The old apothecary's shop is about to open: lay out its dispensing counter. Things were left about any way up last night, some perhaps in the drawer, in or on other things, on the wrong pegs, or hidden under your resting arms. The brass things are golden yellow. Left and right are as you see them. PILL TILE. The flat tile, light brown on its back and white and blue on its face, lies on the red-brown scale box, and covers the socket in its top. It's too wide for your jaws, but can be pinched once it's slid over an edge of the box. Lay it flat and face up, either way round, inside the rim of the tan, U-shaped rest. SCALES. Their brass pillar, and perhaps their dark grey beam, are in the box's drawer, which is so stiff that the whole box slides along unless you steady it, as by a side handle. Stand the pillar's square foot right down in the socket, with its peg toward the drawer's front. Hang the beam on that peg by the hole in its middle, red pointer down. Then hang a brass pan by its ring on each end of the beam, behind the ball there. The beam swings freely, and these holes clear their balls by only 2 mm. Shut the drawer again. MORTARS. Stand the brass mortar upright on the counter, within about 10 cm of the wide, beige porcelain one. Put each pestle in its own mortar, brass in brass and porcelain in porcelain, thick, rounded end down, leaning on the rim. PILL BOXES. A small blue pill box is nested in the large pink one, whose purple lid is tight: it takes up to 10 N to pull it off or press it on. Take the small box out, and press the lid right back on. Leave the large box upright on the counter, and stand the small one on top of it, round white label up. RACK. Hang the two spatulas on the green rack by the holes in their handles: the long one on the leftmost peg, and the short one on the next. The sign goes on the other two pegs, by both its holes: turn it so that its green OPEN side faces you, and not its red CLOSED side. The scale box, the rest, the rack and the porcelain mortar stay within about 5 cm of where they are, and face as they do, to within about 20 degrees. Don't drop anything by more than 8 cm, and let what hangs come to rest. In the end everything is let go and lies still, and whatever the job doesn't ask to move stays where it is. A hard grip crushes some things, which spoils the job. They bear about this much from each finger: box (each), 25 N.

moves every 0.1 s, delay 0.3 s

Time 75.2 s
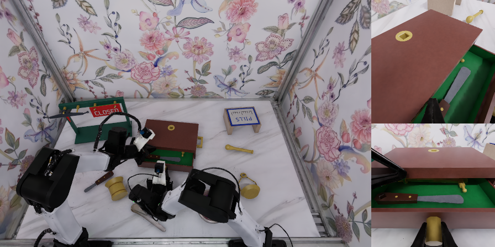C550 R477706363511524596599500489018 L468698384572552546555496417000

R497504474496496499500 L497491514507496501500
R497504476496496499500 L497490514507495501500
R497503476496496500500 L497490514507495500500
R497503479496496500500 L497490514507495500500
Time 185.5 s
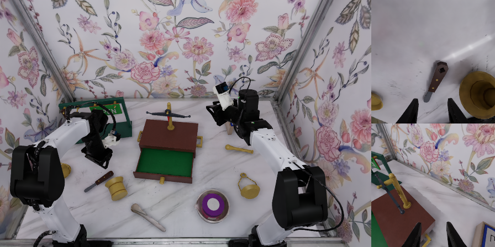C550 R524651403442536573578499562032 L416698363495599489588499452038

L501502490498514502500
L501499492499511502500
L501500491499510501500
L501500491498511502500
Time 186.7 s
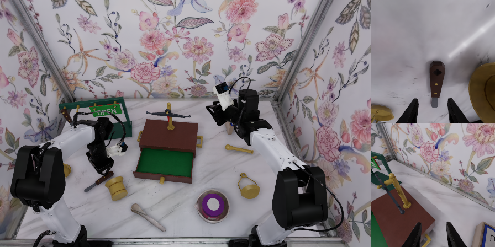C550 R524651403442536573578499562032 L415704359487598488570501429038

L501497493
L500499494
L500500495
L500500497
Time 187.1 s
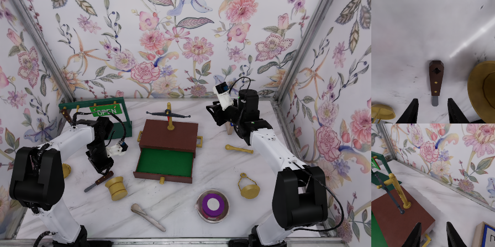C550 R524651403442536573578499562032 L416703359487599490569502427038

hold
hold
hold
hold
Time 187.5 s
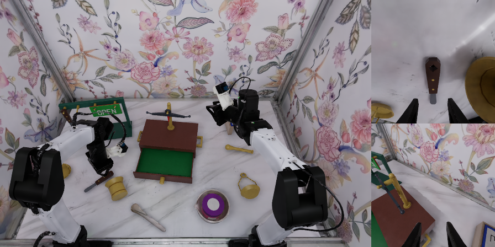C550 R524651403442536573578499562032 L416702357486598488568500427038

L499509500
L498516499
L498517501
L498516505
L499515508
L498516507
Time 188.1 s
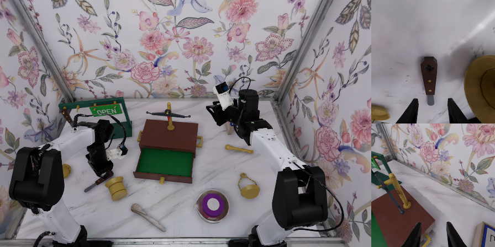C550 R524651403442536573578499562032 L416704356486598486568499427038

L498516506
L498516506
L498517505
L498517504
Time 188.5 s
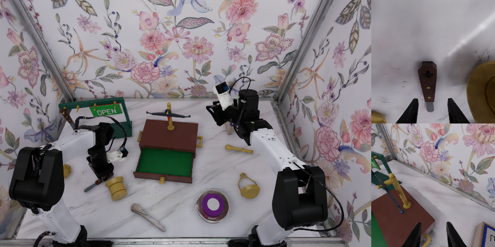C550 R524651403442536573578499562032 L416708355486598487568500426038

L498517504
L498514504
L498511505
L498509504
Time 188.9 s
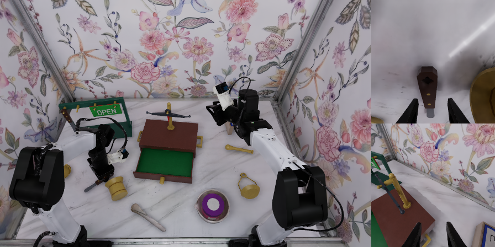C550 R524651403442536573578499562032 L416710355486598488567500426038

L498509504
L498509503
L497509503
L497507503499500501462
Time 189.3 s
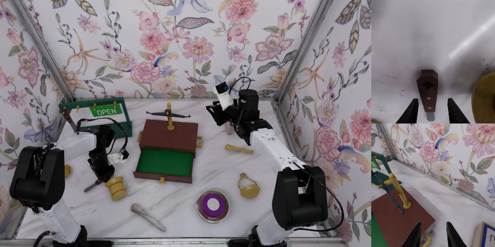C550 R524651403442536573578499562032 L416711355487598489567501426038

L498504502500500501462
L499501502500500501481
L499501502500500501481
L499501502500500501481
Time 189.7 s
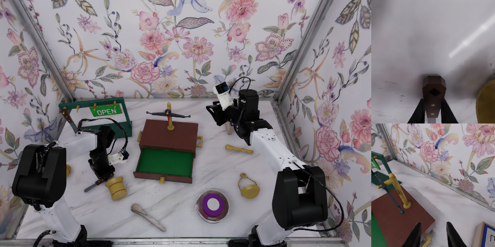C550 R524651403442536573578499562032 L415713356486598488568500426020

L499501502
L499501502
L499501502
hold
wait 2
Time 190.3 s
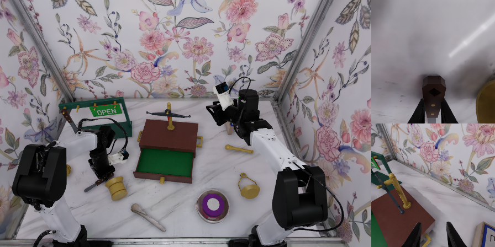C550 R524651403442536573578499562032 L415713356486598487568500426020

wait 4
L499488501
L500476501
L498465506506497498490
L497458507510495495490
L493459509515492492490
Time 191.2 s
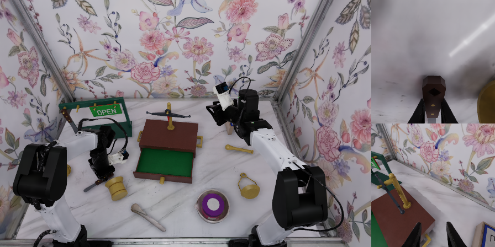C550 R524651403442536573578499562032 L415713356485598487568501426020

L492462513520490490490
L494468517522489489490
L497474519523489488490
L498476520524489487490
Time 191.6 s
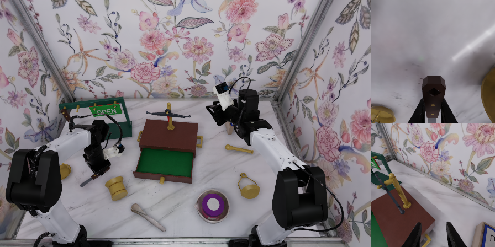C550 R524651403442536573578499562032 L411705360487599496571507430020

L498475523526489487490
L498473526528489487490
L498471528529489487490
L498470529529490486490
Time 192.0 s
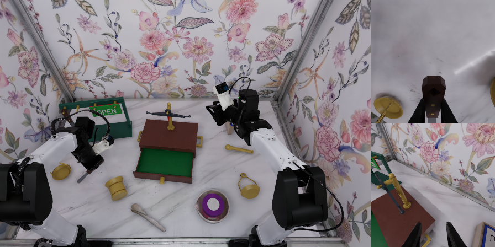C550 R524651403442536573578499562032 L407699364493599514580514441020

L498468531530490486490
L498467532531490487490
L498465533532490487490
L498463533533490487490
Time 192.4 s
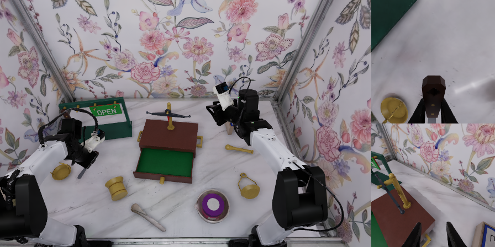C550 R524651403442536573578499562032 L403695369498594534588518456020

L496460535533490488490
L496457535534490488490
L495454536535490488490
L494453535536490489490
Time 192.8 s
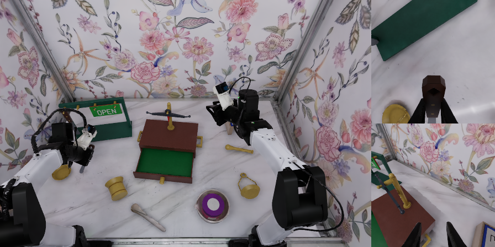C550 R524651403442536573578499562032 L399693374499586551593519469020

L494450535537491489490
L493448535537491490490
L493445534538491490490
L492445534538491490490
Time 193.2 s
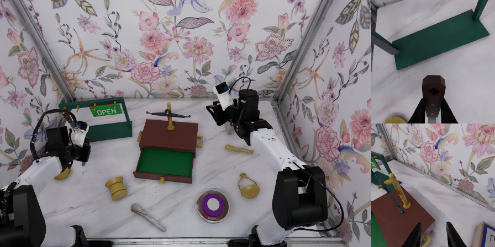C550 R524651403442536573578499562032 L395690381497571570598515488020

L491448532537490491490
L489449531535490491490
L489447529535490492490
L491449528532492494490
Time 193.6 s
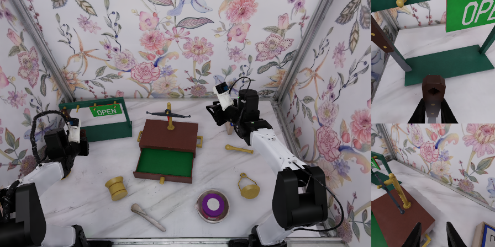C550 R524651403442536573578499562032 L392684388493552585600508503020

L494455525527495496490
L497459520522498498490
L501461518518500499490
L502460517517501501490
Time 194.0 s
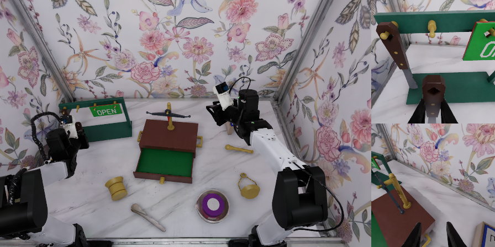C550 R524651403442536573578499562032 L388680396486536592599498516020

L503461518516502501490
L505461515515503502490
L505462515514503502490
L506461515514503502490
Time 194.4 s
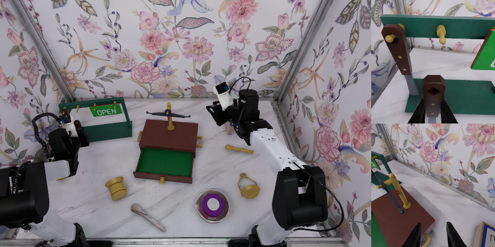C550 R524651403442536573578499562032 L386681398483531593598495519020

L506463516513503502490
L506464516513503501490
L506464513513503501490
L506463511513503501490
